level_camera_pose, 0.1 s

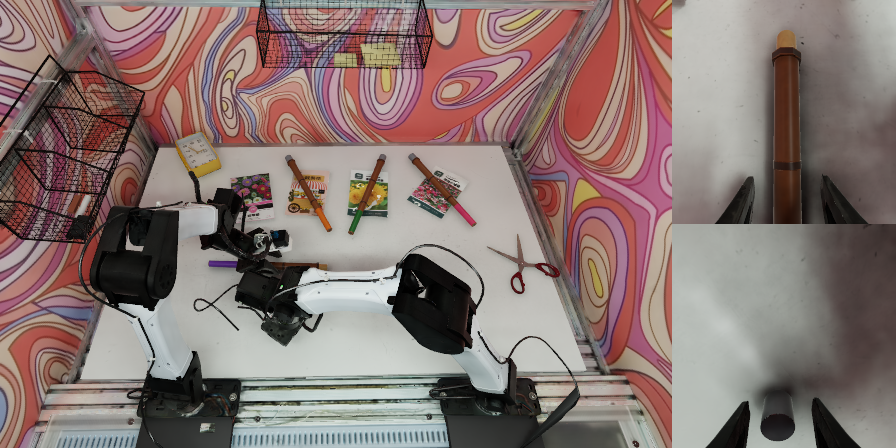R -107 831 292, -15 98 11, 56 -1 83, 44. L -144 828 450, 64 77 -1, -4 1 -100, 43. Camera 854, 1 82 57, 100 -1 0
R473708323485598511556499583044 L464707363564577499496501400043

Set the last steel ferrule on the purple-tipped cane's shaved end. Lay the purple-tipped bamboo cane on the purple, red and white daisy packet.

R474709322485598510556500583044 L464709363564577498496500400044
